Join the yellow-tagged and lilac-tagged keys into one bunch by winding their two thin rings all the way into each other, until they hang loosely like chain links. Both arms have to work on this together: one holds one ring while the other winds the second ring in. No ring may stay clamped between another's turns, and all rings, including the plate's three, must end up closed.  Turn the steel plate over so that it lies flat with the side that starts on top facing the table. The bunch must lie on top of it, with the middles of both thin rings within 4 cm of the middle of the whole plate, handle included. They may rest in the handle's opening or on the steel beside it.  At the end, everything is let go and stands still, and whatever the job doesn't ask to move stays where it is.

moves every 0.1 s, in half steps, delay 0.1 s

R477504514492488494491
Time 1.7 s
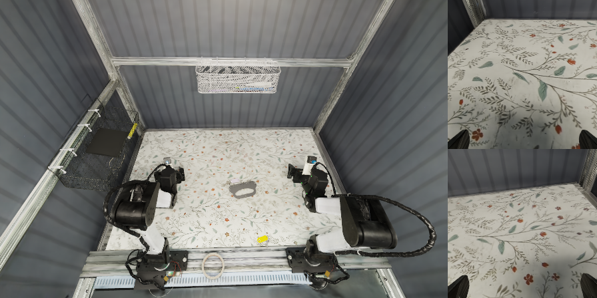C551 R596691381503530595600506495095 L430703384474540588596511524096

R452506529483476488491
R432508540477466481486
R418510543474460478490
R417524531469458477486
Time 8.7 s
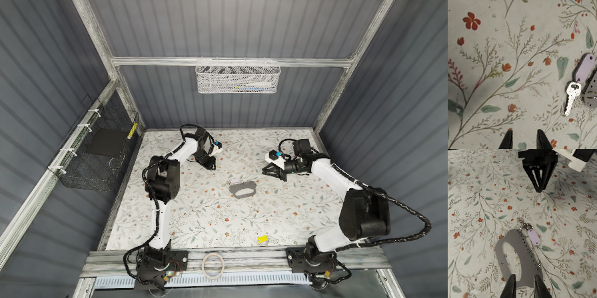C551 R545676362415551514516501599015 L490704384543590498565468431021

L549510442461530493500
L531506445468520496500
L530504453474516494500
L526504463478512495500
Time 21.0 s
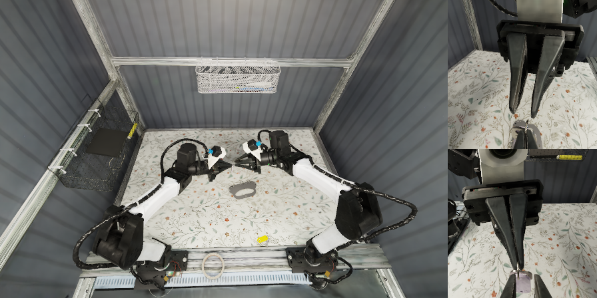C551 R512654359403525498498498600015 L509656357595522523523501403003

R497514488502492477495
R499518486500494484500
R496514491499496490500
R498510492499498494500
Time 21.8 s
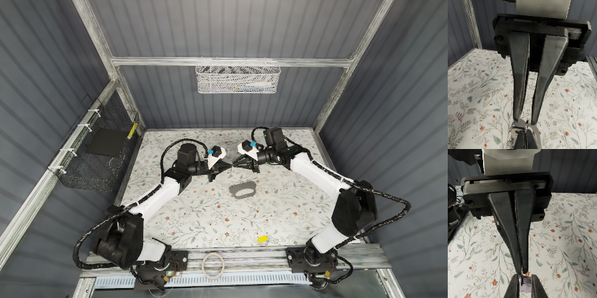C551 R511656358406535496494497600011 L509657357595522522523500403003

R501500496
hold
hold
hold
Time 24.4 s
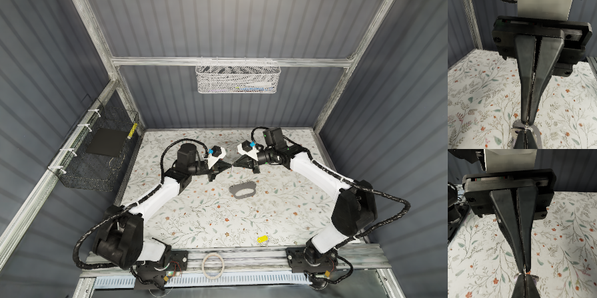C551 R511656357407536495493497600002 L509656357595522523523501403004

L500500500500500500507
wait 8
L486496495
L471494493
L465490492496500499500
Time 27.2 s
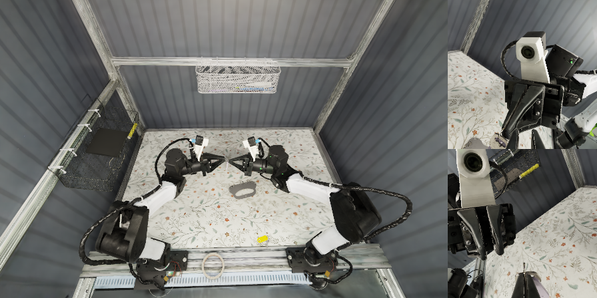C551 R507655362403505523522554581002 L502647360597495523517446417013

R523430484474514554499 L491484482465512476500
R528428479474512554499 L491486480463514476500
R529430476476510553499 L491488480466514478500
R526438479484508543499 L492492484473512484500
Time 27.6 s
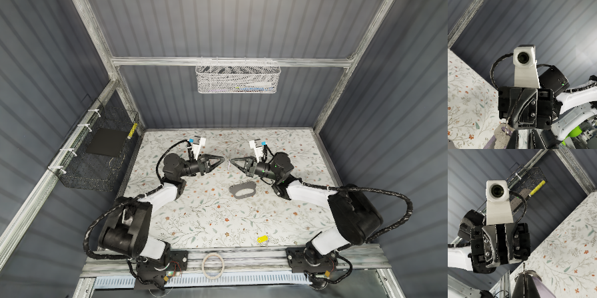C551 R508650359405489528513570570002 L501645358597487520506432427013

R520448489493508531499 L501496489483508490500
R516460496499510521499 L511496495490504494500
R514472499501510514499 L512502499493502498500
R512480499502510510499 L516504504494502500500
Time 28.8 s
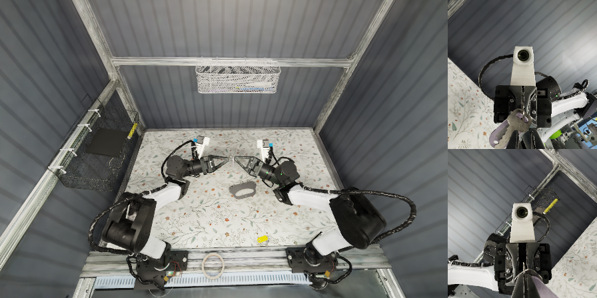C551 R511643357409475533504575566001 L505643356597483516497425433013

R498504499 L505502511
R498504499 L505502511
L505502511
L504502509
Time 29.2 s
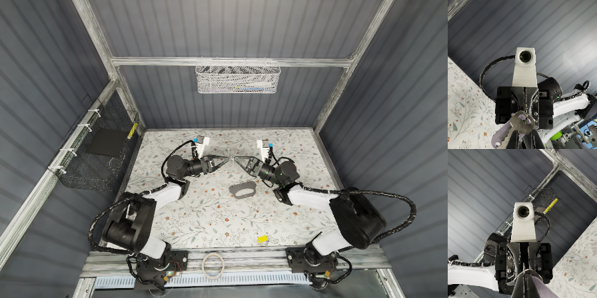C551 R511643357409475533504575566001 L505643356597483516498425434013

L503502505
R500504500
R500504500
hold
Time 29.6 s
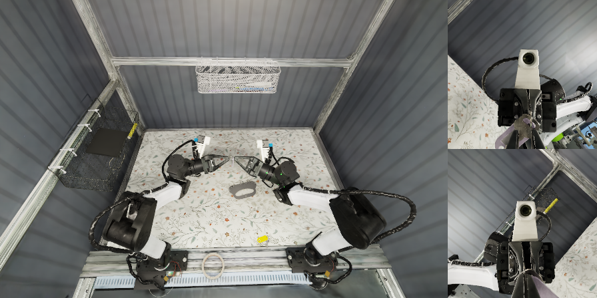C551 R511643357409475533504575566001 L506643357597484517499425434013

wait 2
L503498497501494496500
L505496495504488491500
L506494492505484486500
L502496491506480484500
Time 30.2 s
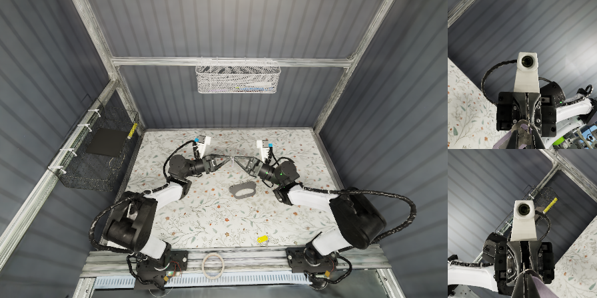C551 R511643357409476533504575566001 L507643357596482520499425434013

L500494494505482486500
L499490496506486490500
L500490498505492495500
L501492498505494497500
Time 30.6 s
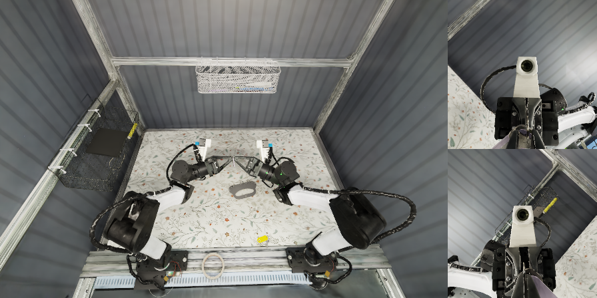C551 R511643357409476533504575566001 L509643357594477526500425433013

L501494496503496497500
L500494494
L498496492
L498496492
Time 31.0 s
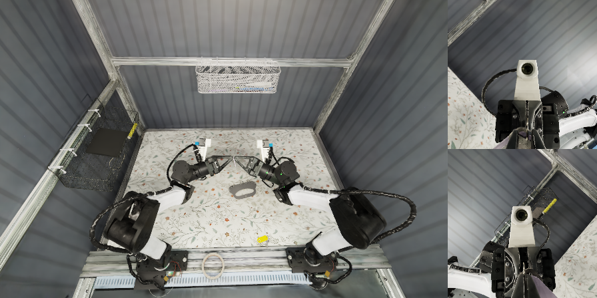C551 R511643357409476534504575566001 L509643358593476528501426433013

L498496492
L498496492
L498496492
L498496492
L498496492
L498496492
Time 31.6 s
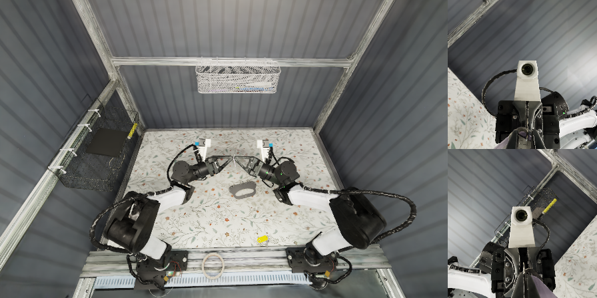C551 R511643357409476534504575566001 L509643358593476529501426433013

L500496494
L501498496
hold
hold
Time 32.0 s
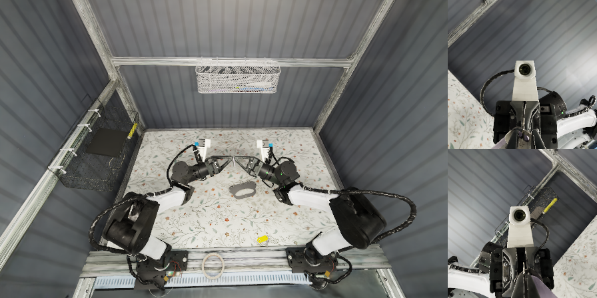C551 R511643357409476533504575566002 L509642357593475528501427432013

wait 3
L500502498
L500504498
L500506500500502500495
L500506500500502500495
L500506502500500500491
L500506502500500500494
R501502504 L502504501
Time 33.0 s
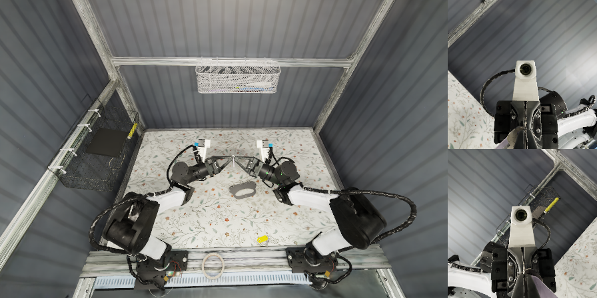C551 R511643357409475532504574567002 L509642357592475528501427432003

R501502504 L500504502
R501502504 L500506502
R501502504 L500504502
R501502504 L502504501
R501502504 L502504501
R501502504 L500504502
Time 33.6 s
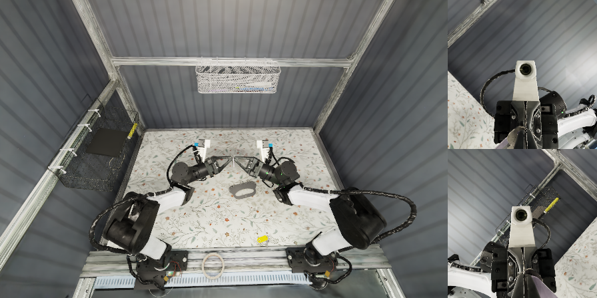C551 R511643357409475532504574567002 L509642357592474528501427431003

R501502504 L500504502
L500504502
L500504502
hold
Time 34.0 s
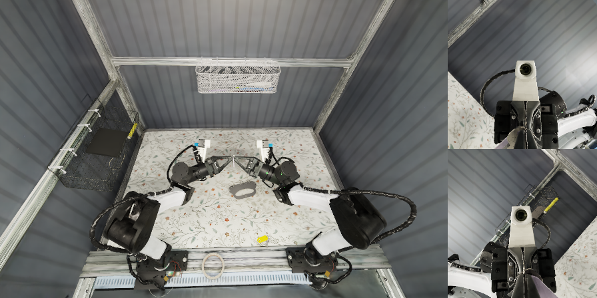C551 R511643357409476532504574567001 L509642357592474528501427431003

R500502502498500500514
R500500502498500500511
R500500502500500500508
R500496498
R500496498
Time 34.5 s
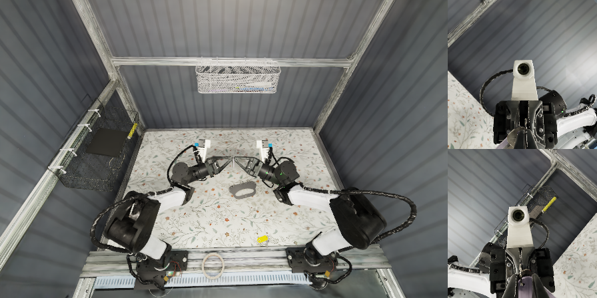C551 R511644357409477533504576565012 L509642357593474528500427431002

R500496498
R500496498
R500496498
R500496498
R500496498
R500496498
R500496498
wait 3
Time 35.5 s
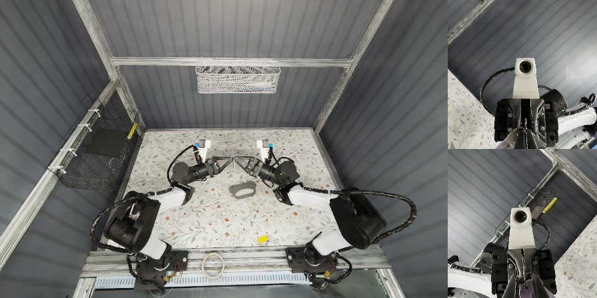C551 R511643357409476533504575566012 L509643357593475527500427432002

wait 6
R513504495
R528510489
R538524478493500498500
R543532466488500495500
R539536451478500487500 L491508513492490508499
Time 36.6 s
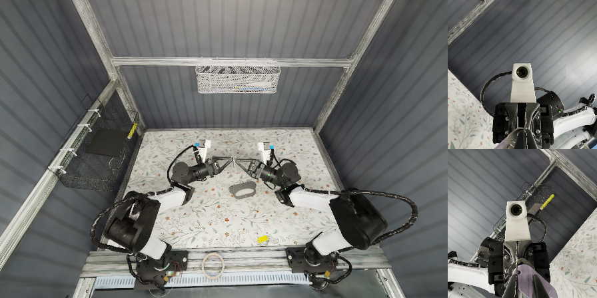C551 R514647355408478533505576565012 L509643357593475527500427432002

R535548444468498479500 L480518526484480517499
R530568441462500470500 L472526536478474526499
R527590444457500461500 L467532541475470531499
R518588465463500466500 L473532540480476526499
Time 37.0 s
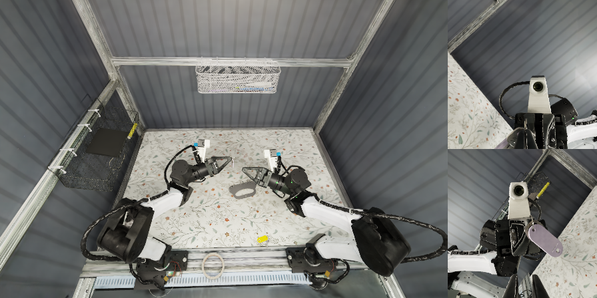C551 R520649346407488534511581558012 L507644358592484535510423437002

R517596463464502462505 L475536541478476528499
R520604456465500457505 L471540542477474531499
R525608442465500451500 L466534544476472537499
R530606439466500447500 L461530543477474541499
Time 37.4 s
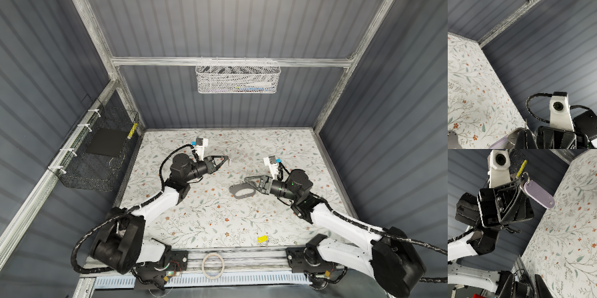C551 R522658340406507534524585547016 L504650364589501546528419448002

R534608438469500442500 L460536539476476543499
R541604440472498439500 L459546533472478546499
R545590441479496439500 L456554523471482549499
R546582439483496440500 L455556519471484549499
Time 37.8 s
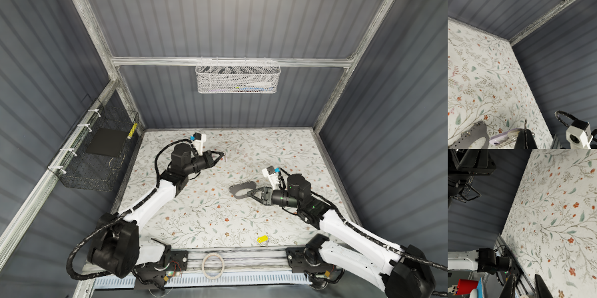C551 R526670331411534529543582538017 L500652370581523555549422460002

R548580436487494439500 L454560516471486550499
R552576435489492441500 L456568513470488551499
R555572441493492440505 L455568509468492551499
R556568443497492441505 L452564506468494551499
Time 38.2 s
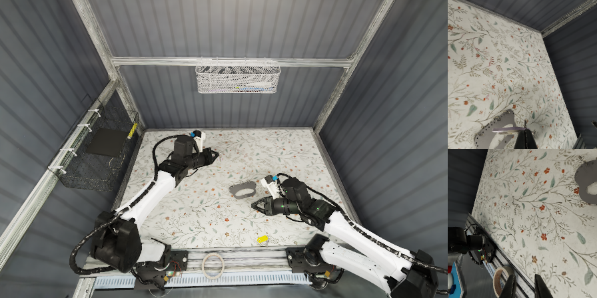C551 R531680322422558522562570536018 L495658373569546556568432473002

R554564445499490440500 L451560504470496551499
R557560448502490442500 L451558500470498551499
R558554452506490443500 L452558498467502550499
R561554454508488442500 L452556498467504550499
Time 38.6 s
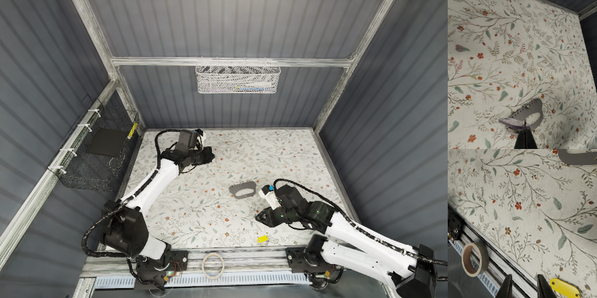C551 R536688313438577515574552542021 L490665375554568550583447482002

R561550456511488444500 L451554496467506548499
R562546458513490443500 L449554492465508548499
R562542460515488445500 L449550492464510546499
R562536466516492449500 L450548490464510544499
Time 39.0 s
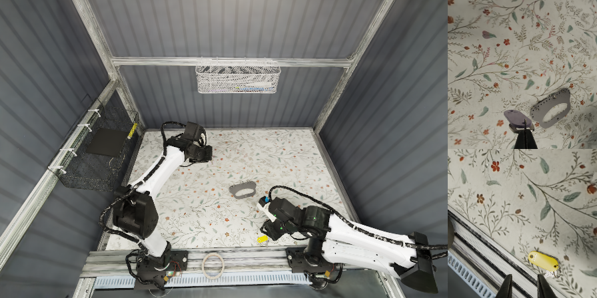C551 R541695303457590512578530555021 L485671378539584537592464485002

R552524485513500462500 L459538486471508534499
R549518490512502466500 L462534481472508530499
R543514491513502470500 L465528482474508527499
R540512486512498472500 L468524489477508524499
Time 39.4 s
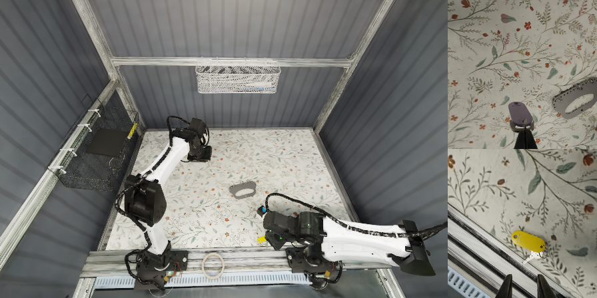C551 R546700298474595514577512562021 L481676378526593526596478483002

R539512490512500474500 L470524489478506520499
R533506500510506481500 L473520484481504515499
R528502505509508485500 L474518488481504515499
R523498511506510490500 L475518490482504517499
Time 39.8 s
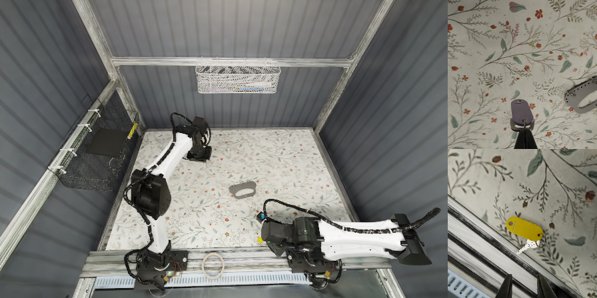C551 R548702295482597516575503566021 L479678378519597518597485481002

R521496509506508492500 L475520492480506517499
R520496507505506495500 L473524490478506520499
R520498507505506495500 L474522488478504518499
R516498506505506495500 L478516485483502515499
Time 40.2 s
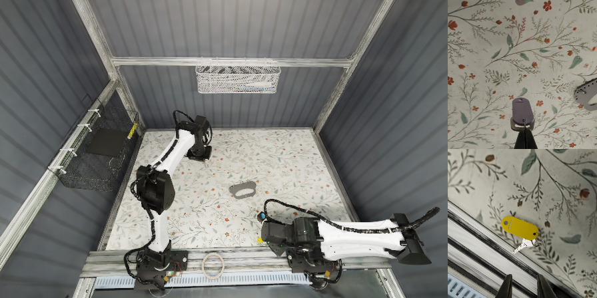C551 R549702295484597517576501565021 L478680379513598513597490478002

R512498505503504495500 L481512482486500510499
R507500502 L483508484489500507499
L486506487491498504499
L489506488491498504499
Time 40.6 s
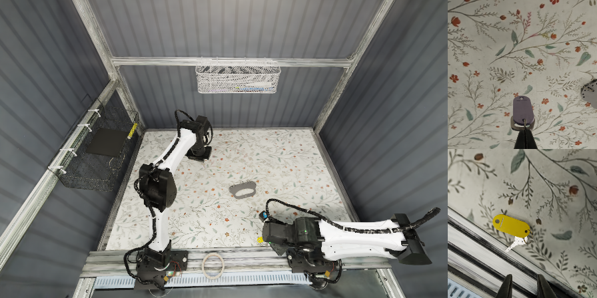C551 R551702296487597519578498563021 L476681379509599510597493477002

L489506490491498504499
L490506492492498502499
L493506496
L495504495
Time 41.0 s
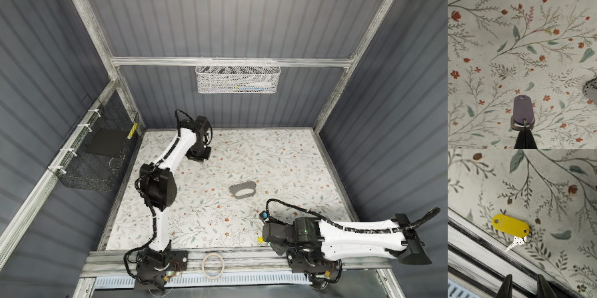C551 R551702296487597519578498563021 L475681378508599507597494477002

hold
hold
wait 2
R501502504486506503500
R504506509472510505500
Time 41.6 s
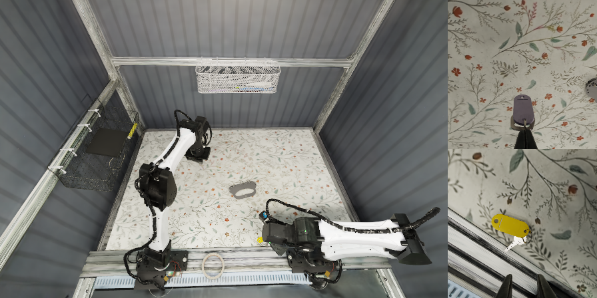C551 R551702296487597519578498563021 L474681378508600506597494478002

R505508511460514512500
R503508503455510518500
R499508496455504528500
R498510490459502533500
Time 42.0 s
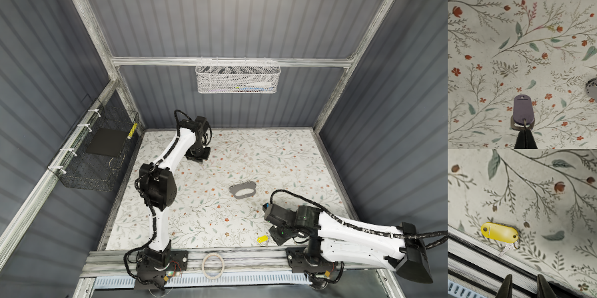C551 R553703301486599508586508551021 L474681378508600506597494478002

R497512488465500540500
R495512487468500545500
R491510488475502550500
R485510489481502554500
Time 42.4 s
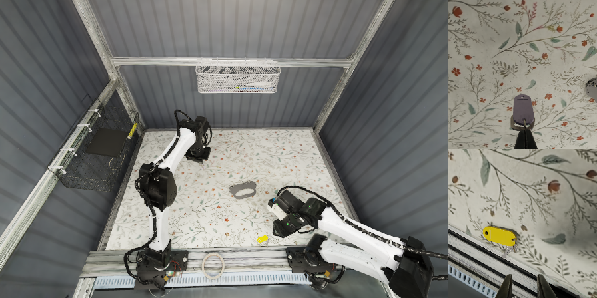C551 R556704304469595493587532537021 L474681378508600506597494478002

R482504486488496542500
R478504485493492531500
R473506484497488521500
R478514485496492516500
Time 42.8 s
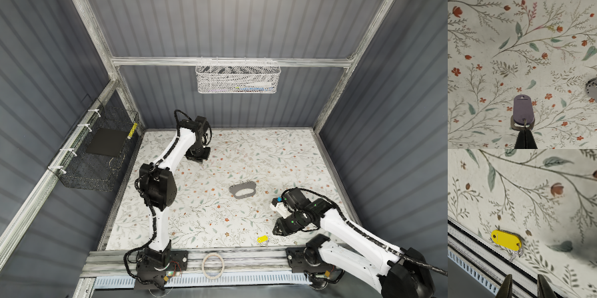C551 R555706304454588490583547531021 L474681378508600506597494478002

R484516485497494513500
R486510487497496511500
R488506486496496509500
R490504486494496508500
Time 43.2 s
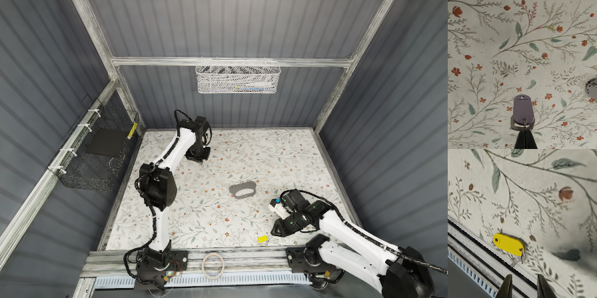C551 R554707304452587490581549533021 L474681378508600506597494478002

R492504485494496508500
R492504485494498508500
R492502485494498508500
R495504487495498505500
